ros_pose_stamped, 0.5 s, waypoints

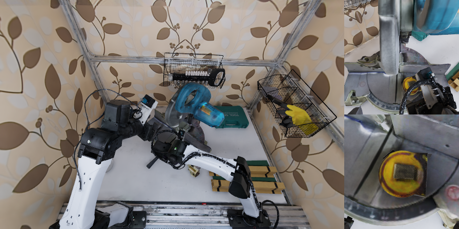R 291 48 164, 61 -15 -78, -31 -95 -5, 95. L 274 154 438, 64 -57 -52, -67 -75 1, 72. Camera -92 96 909, 65 -2 -76, -1 -100 2
right_pose: {position: {x: 0.2914, y: 0.0481, z: 0.1638}, orientation: {x: 0.930, y: -0.157, z: 0.331, w: 0.026}}
right_gripper: {position: 0.0948}
left_pose: {position: {x: 0.2738, y: 0.1542, z: 0.4382}, orientation: {x: 0.815, y: -0.309, z: 0.457, w: 0.176}}
left_gripper: {position: 0.0717}

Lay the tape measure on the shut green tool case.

right_pose: {position: {x: 0.3069, y: 0.0593, z: 0.1596}, orientation: {x: 0.929, y: -0.178, z: 0.317, w: 0.067}}
left_pose: {position: {x: 0.2721, y: 0.1522, z: 0.4394}, orientation: {x: 0.813, y: -0.313, z: 0.456, w: 0.180}}
left_gripper: {position: 0.0716}
